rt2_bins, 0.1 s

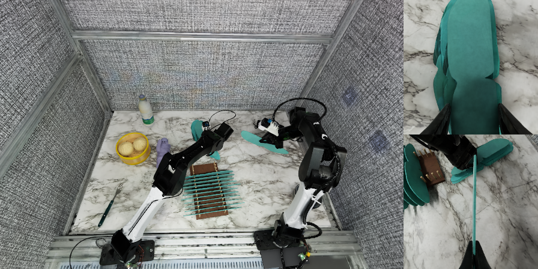R 396 -303 150, 24 66 -71, 94 -35 -1, 2. L 476 -57 34, 59 10 -80, 24 -97 6, 55. Camera -123 50 896, 61 -7 -79, -8 -100 3

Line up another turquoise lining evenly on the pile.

0 128 128 128 128 128 128 255 128 128 127 128 128 128 114
